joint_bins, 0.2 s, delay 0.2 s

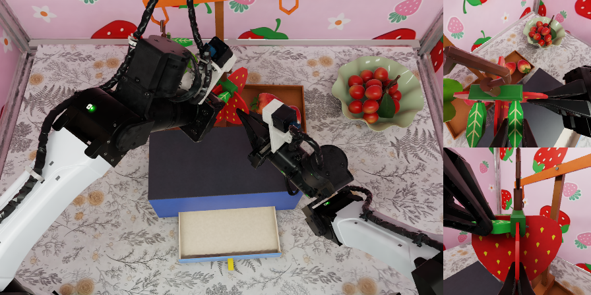R joints 32 88 37 59 -13 1, 358 -39 268, 71 69 12, 70 -72 1, 3. L joints -38 96 102 -49 6 6, 353 12 315, 51 -54 -67, -72 -70 1, 15. Camera 5 -6 867, 43 1 -90, 0 -100 -1

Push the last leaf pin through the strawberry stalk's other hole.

127 128 128 128 124 128 0 128 128 128 128 128 128 80
